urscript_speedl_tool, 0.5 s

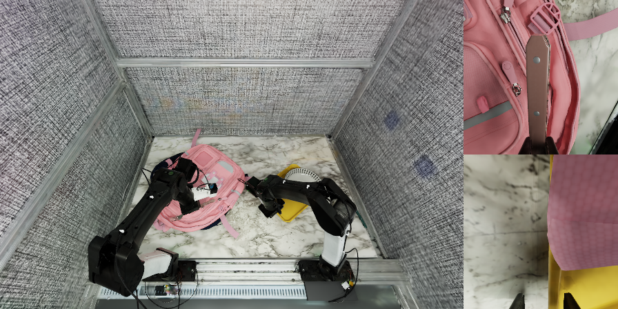R 199 866 367, 30 95 5, 79 -27 55, 30. L -143 730 330, 22 97 6, 36 -2 -93, 10. Camera 886, 0 77 64, 100 0 0

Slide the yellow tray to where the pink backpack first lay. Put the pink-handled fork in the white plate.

speedl(in_tool([-0.012, 0.021, -0.115, 0.01, -0.02, 0.02]), a=5) # right
rq_move(170) # right
speedl(in_tool([0.110, 0.030, 0.032, 0.11, 0.17, 0.48]), a=5) # left
rq_move(255) # left
